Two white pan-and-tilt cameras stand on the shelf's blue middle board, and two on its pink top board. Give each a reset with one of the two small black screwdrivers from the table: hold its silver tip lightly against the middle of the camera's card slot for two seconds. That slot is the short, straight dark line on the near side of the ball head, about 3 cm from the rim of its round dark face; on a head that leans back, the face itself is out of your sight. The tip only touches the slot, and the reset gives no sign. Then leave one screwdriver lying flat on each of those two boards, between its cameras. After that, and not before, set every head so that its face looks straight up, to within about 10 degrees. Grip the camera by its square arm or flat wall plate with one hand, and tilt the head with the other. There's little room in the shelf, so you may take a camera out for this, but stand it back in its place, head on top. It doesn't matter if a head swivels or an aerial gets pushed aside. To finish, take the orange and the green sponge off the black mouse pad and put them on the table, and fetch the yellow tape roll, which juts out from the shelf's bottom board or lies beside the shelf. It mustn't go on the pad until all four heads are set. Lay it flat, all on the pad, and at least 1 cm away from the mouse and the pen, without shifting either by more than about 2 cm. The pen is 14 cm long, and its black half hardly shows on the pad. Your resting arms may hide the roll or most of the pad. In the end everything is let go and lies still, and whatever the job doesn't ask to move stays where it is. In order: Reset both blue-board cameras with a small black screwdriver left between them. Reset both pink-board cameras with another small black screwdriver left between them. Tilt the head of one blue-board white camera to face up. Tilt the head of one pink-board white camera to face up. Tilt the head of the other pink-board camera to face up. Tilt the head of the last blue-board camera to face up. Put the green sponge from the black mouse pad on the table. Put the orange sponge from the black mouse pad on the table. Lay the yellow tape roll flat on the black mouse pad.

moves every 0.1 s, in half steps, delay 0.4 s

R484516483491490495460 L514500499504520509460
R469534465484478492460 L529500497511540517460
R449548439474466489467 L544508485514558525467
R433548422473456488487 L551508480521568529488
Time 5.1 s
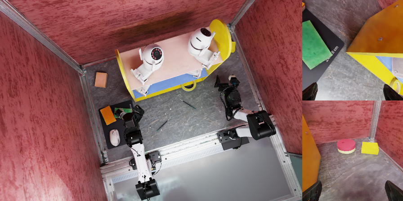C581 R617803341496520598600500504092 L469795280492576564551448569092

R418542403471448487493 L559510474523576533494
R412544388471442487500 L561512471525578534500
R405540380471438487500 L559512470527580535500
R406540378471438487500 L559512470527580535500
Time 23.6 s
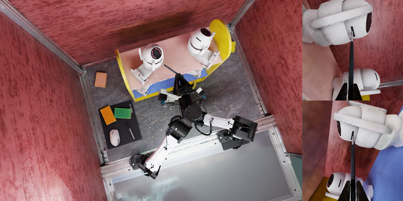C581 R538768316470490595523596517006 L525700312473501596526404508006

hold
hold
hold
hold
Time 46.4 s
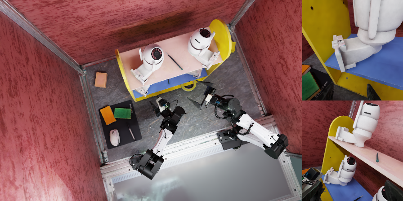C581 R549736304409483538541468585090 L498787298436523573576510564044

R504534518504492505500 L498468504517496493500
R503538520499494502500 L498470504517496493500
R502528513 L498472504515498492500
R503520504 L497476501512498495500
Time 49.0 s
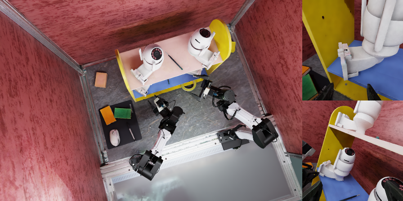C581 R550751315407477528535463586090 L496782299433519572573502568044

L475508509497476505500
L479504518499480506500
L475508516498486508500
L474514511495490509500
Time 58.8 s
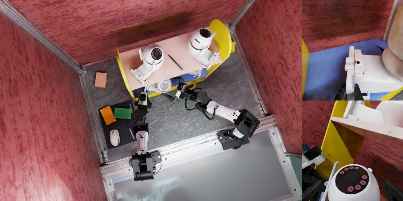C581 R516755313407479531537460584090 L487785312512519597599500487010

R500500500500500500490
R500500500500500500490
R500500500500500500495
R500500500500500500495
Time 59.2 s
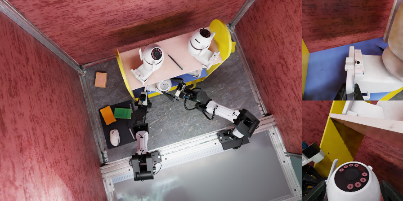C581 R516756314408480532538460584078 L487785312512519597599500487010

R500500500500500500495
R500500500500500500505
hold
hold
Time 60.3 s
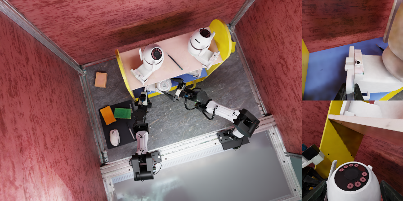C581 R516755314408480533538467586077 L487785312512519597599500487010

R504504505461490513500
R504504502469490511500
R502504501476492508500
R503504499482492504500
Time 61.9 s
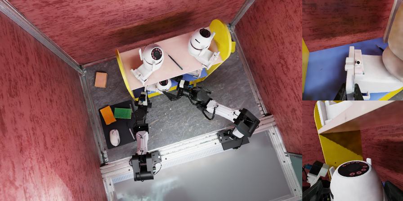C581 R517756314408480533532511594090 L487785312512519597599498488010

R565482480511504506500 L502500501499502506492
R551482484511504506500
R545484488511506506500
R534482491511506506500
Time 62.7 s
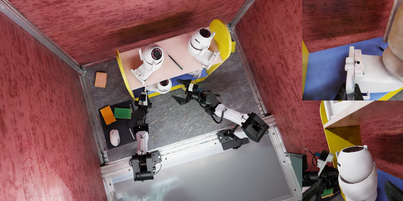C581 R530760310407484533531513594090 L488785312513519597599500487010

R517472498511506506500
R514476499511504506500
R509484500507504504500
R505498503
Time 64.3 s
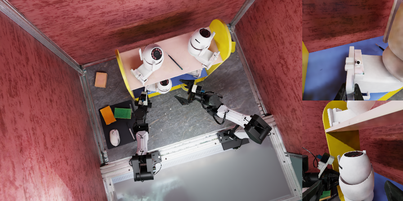C581 R533757309408481536534509593090 L488785312513521597599500487010

R477456467508500484500 L459458501512462504492
R476452465510498485500 L455458499513456505492
R481436463514496487500 L452460497513452505492
R483426464515496488500 L449460494516446504492
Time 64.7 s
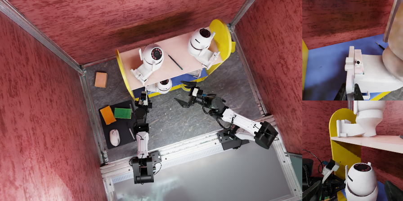C581 R532744304409482536537500593090 L488785311512525596599498488010

R485428465515494488500 L444460491516444504492
R488426471515494488500 L440460489516440504492
R492428480515492488500 L438462485515438506492
R493432483515492488500 L436462484515438506492
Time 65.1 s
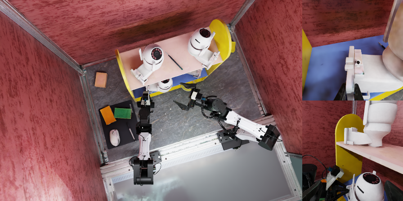C581 R530735299408484535536492593090 L490784311502527596600499498010

R497432496517492489500 L432462482515436506492
R503436508519492490500 L431462482515434506492
R503442520517492489500 L428460482515434506492
R502454535516492486500 L427462484515430506492
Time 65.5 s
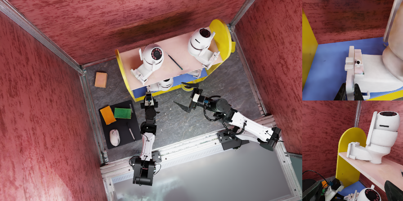C581 R529721296407483533535483592090 L492785310489527596599501511010

R496468546515492485500 L427462484515428506492
R494482546513492484500 L425462483515428506492
R495486547509496487500 L423464480514430507492
R496484543507496490500 L424464478513432509492
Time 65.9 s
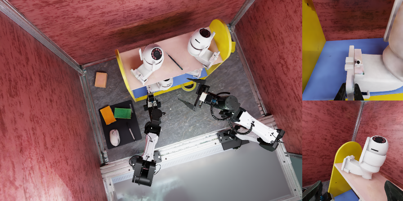C581 R533705298407478530536472589090 L493785308476527593597502525010

R496482541506498492500 L424466478513434509492
R496486538504498493500 L426466477512438511492
R490498528501498494500 L426466477512444511492
R485512519498496495500 L428468473511436513492
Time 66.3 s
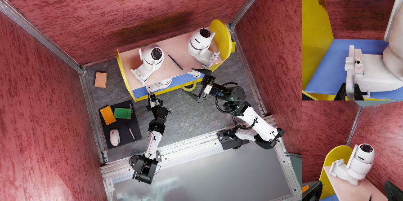C581 R536696307407478530537463586090 L493785307462527588592502539010

R481520510495494493500 L430472470510428515492
R479520509495494493500 L434470470509422516492
R479520509495494493500 L437470469509424516492
R479518509497494494500 L440468468509428516492
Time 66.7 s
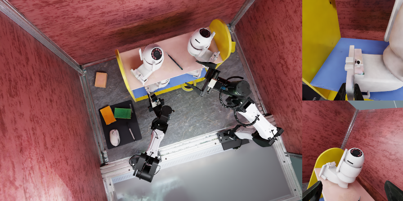C581 R539691312408476531539459583090 L492785307452527583587502550010

R482518509496496495500 L442466469509434518492
R485518508496496495500 L444464473510446519492
R491512504 L448460479512456520492
R496502500 L450458483512462520492
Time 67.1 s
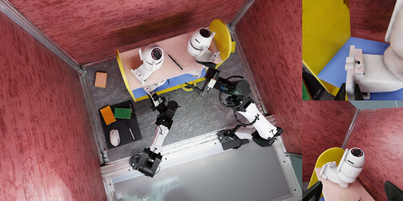C581 R538691312408477530537459583090 L492785306436527572575502566010

L455454490515466519492
R501496498 L456454493515468519492
L456454493515472519492
L456454493515474519492
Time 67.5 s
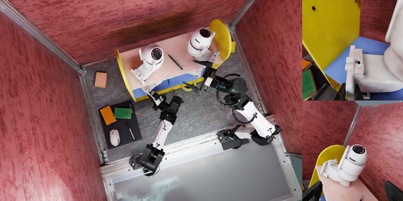C581 R536694313407480530535460584090 L492785305427528562565503576010

L456454493515474519492
L456454493514476521492
L458454494514476521492
L460454495515476519492
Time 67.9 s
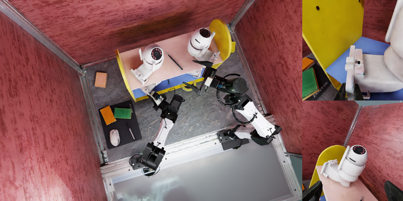C581 R536693313407480529535459584090 L492785305425528559562503578010

L465456493514478516492
L478458495516484513492
L489460494515490510492
L499464497515492506492
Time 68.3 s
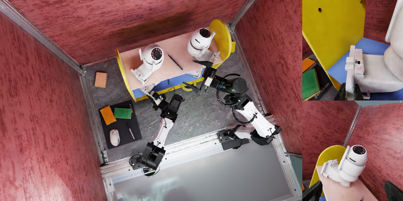C581 R536693313407480529535460584090 L490784305422527557560504580010

L505470498518496500492
L506476501517498498492
L507480504516498495492
L508484502512500495492
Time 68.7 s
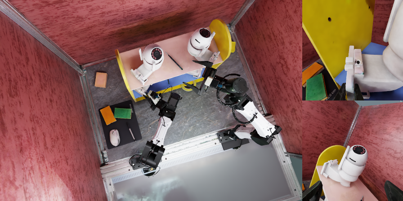C581 R536693313407480529535460585090 L485783304417522552555510583010

L506490501507502495492
L506492501505502496492
L504494502
L502494501
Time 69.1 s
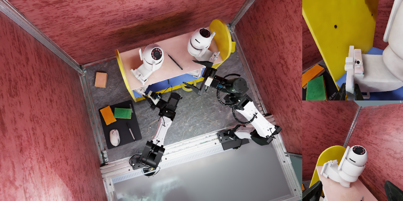C581 R536693313407479529535460584090 L485780304416518550552507585010

L502494501
hold
hold
hold
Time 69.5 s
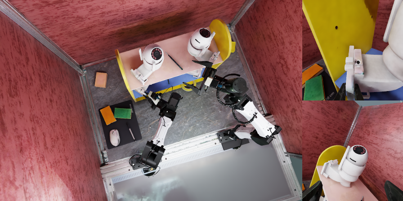C581 R536694313406479529535460585090 L485780304416517551552504585010

L501504498
L500506500
L500504500
L502504501
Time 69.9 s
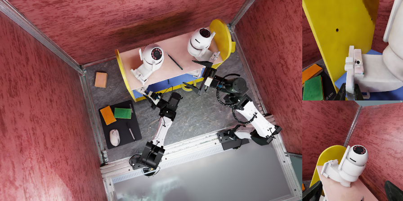C581 R536694313406480529535460585090 L485779304416517551552502585010

L502504501
L502504501
hold
hold
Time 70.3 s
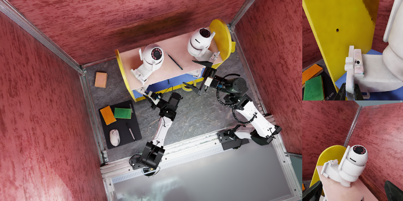C581 R536694313406480529535460585090 L485779304416517551552503585010

hold
hold
hold
hold
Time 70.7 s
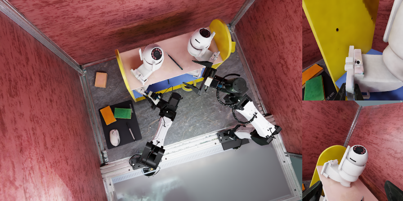C581 R536694313406480529535460585090 L485779304416518551552504585010

hold
L501508503
L501516503503500499492
L503522504
L503530504
L502542501
L501552498495500502492
L499552497493500505492
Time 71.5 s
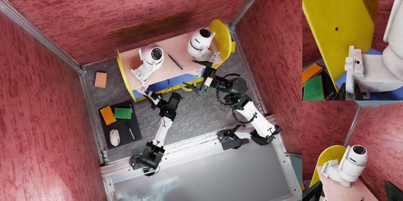C581 R536694313406480529535460585090 L486779304416518552553503585010

L499546497491500504492
L498540499491500504492
L498534499491500504492
L498534499493500505492
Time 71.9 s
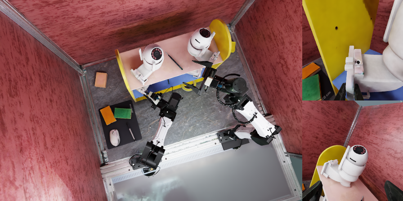C581 R536694313406480529535460585090 L486780305417517552553499585010

L498534499493500505492
L499532497491500504530
L499520497494500503530
L499510497495500502522
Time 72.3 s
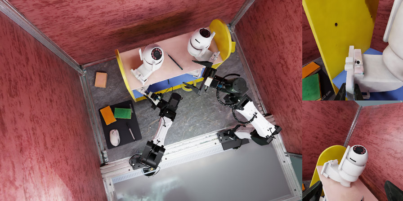C581 R536694313406480529535460585090 L486781305417518552553499585010

L499514497489502503500
L498516495486502504500
L498516495486502504500
L500516496486502504500
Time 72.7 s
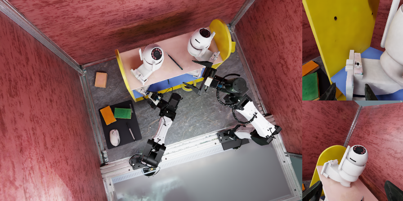C581 R536694313406480529535460585090 L486783305416516552552498585038

L499516497489502503500
L501512498492502503500
L500510500495502502500
L500506500
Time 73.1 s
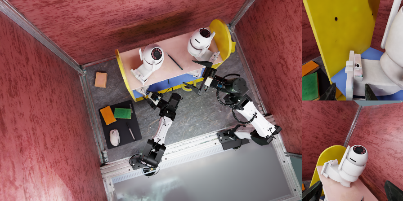C581 R536694313406480529535460585090 L486783305416516552552498585038

L500506500
hold
hold
hold
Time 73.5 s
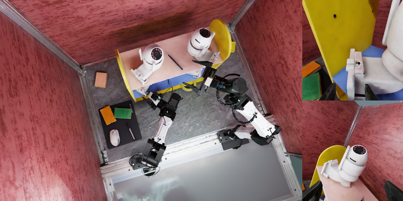C581 R536694313406480529535460585090 L486784304416517551552502585038

hold
hold
hold
hold
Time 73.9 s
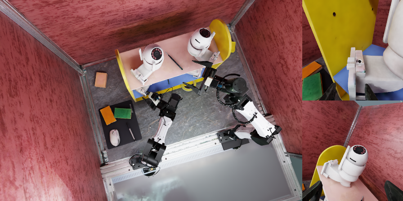C581 R536694313406480529535460585090 L486785304416517551553504585038

hold
L508498493
L517496484
L537486490500506500500
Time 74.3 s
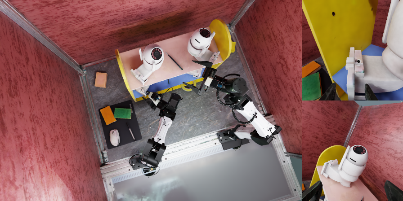C581 R536694313406480529535460585090 L486785305416517552553503585038

L549474501503514499500
L554458497504524500500
L553448485504532502500
L543436462499534506500
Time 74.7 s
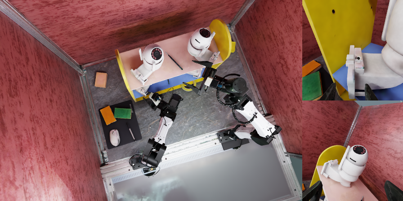C581 R536694313406480529535460585090 L488786303417518553554504584038

L534420452497532510500
L549382467503530511500
L566354483509528509500
L567334497512528507506
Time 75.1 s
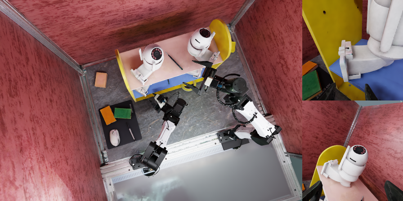C581 R536694313406480529535460585090 L496784301424518562564508576038

L559316504513528505506
L520314504515524501500
L493318505515524501500
L467338507515518501500
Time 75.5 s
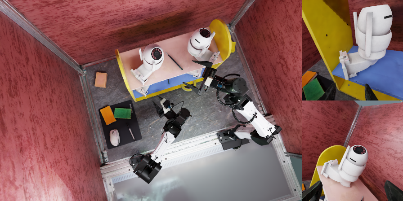C581 R536694313406480529535460585090 L504770296435514575576511564039

L450354510515514501500
L450376510513510500500
L457390509514510499500
L466404505513510498500
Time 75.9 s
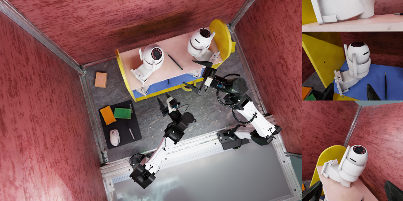C581 R536694313406480529535460585090 L509745297444509583583509555043

L469416499511510497500
L473424495511508497500
L473428490514506496500
L481440490512504495500
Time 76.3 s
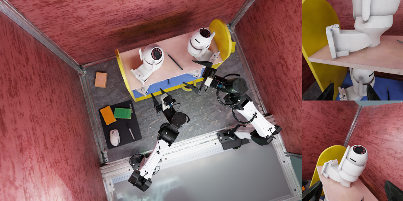C581 R536694313406480529535460585090 L501730300446505584584507553043

L486450488512504495500
L490456488512504495500
L490458488509502496500
L490458485510502494500
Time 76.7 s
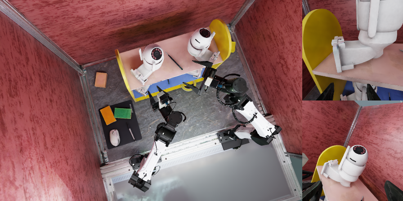C581 R536694313406479529535460585090 L498725301447504585585507552043

L490458485512502495500
L490462488512500495500
L493474492509500496500
L498484499506500497500
